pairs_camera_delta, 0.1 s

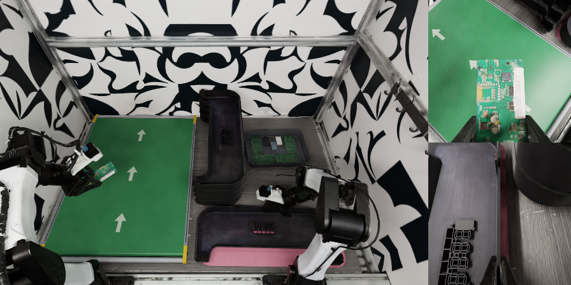R 191 246 909, -68 48 55, 1 -74 67, 4. L -374 111 759, 43 21 88, 64 62 -46, 47. Camera 911, 1 -61 -79

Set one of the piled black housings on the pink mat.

R: position x=+1 y=-1 z=-1 rotation rx=+0.1 ry=+0.3 rz=-0.3 grip=+20 | L: position x=+0 y=+0 z=+0 grip=-8
